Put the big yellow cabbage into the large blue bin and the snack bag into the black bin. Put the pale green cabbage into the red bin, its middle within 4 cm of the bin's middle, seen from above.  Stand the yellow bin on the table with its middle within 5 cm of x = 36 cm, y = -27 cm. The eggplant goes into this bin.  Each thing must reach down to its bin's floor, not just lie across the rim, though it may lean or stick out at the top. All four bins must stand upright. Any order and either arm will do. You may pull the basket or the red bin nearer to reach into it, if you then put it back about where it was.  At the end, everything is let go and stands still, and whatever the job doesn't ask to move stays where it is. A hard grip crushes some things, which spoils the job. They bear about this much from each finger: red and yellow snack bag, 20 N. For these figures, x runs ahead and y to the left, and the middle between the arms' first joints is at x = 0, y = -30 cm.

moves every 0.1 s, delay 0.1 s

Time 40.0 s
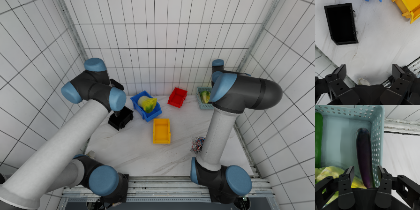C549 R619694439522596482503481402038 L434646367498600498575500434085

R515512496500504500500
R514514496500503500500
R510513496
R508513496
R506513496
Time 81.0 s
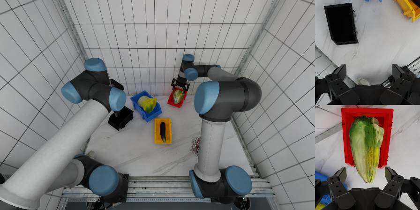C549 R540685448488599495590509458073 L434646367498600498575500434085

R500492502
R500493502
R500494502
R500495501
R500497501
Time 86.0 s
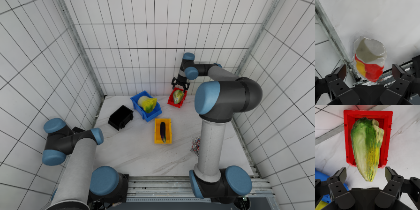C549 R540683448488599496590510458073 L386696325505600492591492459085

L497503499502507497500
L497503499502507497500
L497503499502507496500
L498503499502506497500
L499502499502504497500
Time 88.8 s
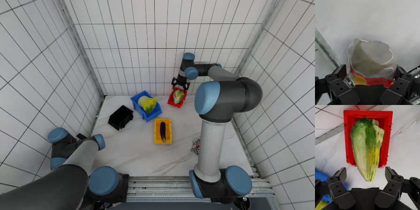C549 R540683448488599496590510458073 L386714324509599495586489450085

L502512498
L502507498500500500492
L502504498500500500492
L502503498500500500492
L501502498
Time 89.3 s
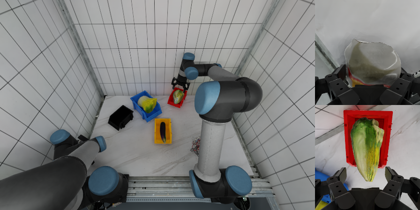C549 R540683448488599496590510458073 L386716324509599495586489450078

L501502498
L501501499
hold
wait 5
L500494500
L500488500
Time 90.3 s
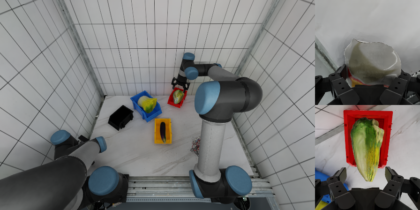C549 R540683448488599496590510458073 L387716323510599495586489450077

L499482501
L499478501
L499475502
L499474502
L499473502
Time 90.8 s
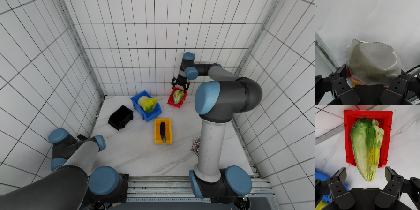C549 R540683448488599496590510458073 L387711323510599494586489450077

L499473502
L499479502
L499485502
L499491502
L499495502
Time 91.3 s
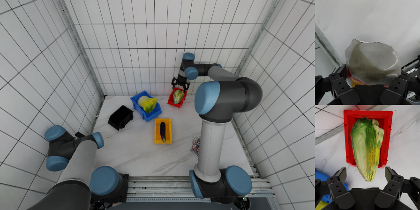C549 R540683448488599496590510458073 L387705323510599494586489450077

L499497502
hold
hold
hold
hold
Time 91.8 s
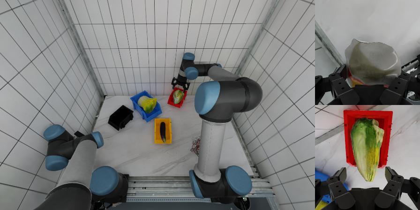C549 R540683448488599496590510458073 L386704323509599495586489450077

hold
hold
L500502499
L500502499
hold
hold
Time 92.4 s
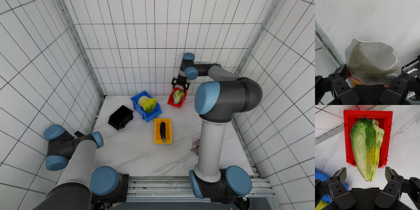C549 R540683448488599496590510458073 L386704323509599495586489450077

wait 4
L500499503
L501498514503500500500
L503495530508499500500
L505492550513498499500
L509488570518498497500
L514483587522498496500
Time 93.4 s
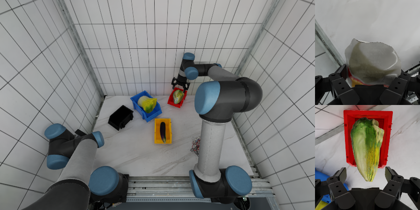C549 R540683448488599496590510458073 L387704331510599502586492450077

L521478601526498494500
L528473611529499492500
L537467616531500489500
L545463616532501487500
L552459612532503485500
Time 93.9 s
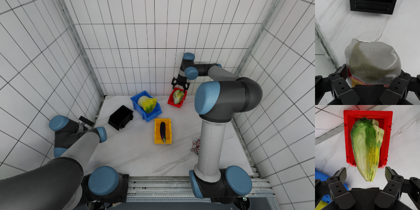C549 R540683448488599496590510458073 L395697362517594529587500450077

L558456605531504484500
L561455594529506483500
L562456582526507483500
L560460568523508484500
L555464555520508486500
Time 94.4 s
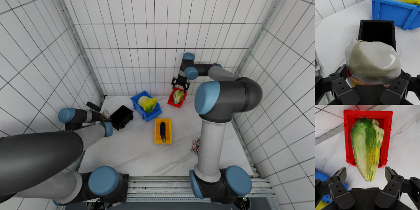C549 R540683448488599496590510458073 L414683392536575555584501445077

L547470542516507488500
L535478529512505491500
L523485518507504494500
L514491510504502497500
L508495506502501498500
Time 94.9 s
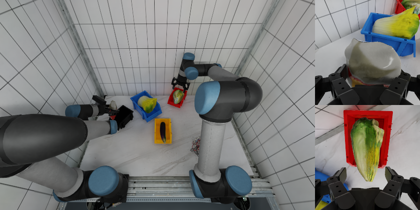C549 R540683448488599496590510458073 L423678400545565561581500441077

L505497504
L503498503
L502498502
L502498501
hold
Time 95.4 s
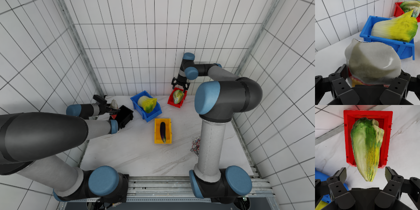C549 R540683448488599496590510458073 L424677401545564562581500441077

hold
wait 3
L499506500
L499512500
L499518500
L499523500
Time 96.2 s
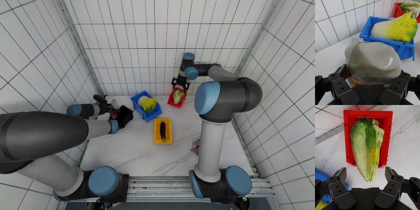C549 R540683448488599496590510458073 L424678401545564562581500441077

L499525500
L498526499
L498527499
L498527499
L498528499
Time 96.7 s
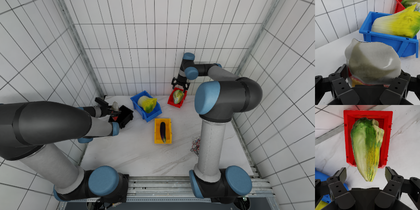C549 R540683448488599496590510458073 L424685402546564562581500441077

L498528499
L498528499
L498527499
L499527498
L499527498
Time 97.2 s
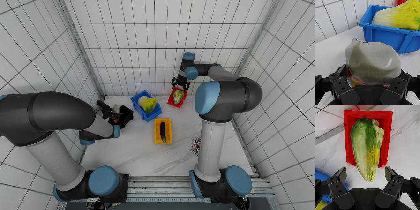C549 R540683448488599496590510458073 L424692402546564562581500441077

L499528498
L498528499
L498522499
L498515498
L499509498500500500508
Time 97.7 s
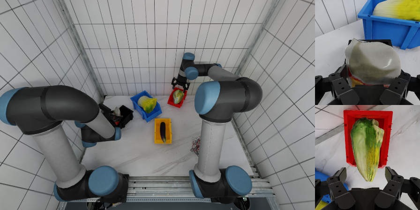C549 R540683448488599496590510458073 L424699402546564562581500441077

L499506498500500500508
L499504498500500500508
L499503498499500500508
L499503499
L499502499
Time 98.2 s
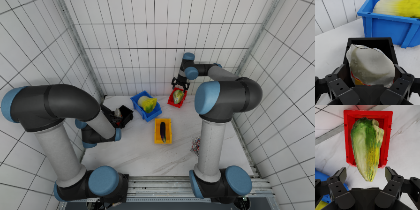C549 R540683448488599496590510458073 L424700402546564562581500441085

hold
hold
hold
hold
hold
